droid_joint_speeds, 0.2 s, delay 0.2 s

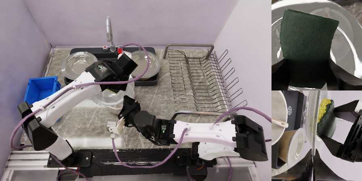R joints 75 76 41 19 30 -82, 207 37 241, 71 68 -21, 15 15 98, 4. L joints -50 94 95 -64 -34 -26, 294 83 249, 69 6 -73, -17 -96 -24, 52. Camera -121 9 860, 51 -3 -86, -2 -100 2

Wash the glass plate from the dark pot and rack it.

[0.01, 0.00, 0.00, 0.01, 0.02, 0.00, 1.00, 0.12, -0.18, -0.21, 0.10, 0.06, 0.13, 0.64]
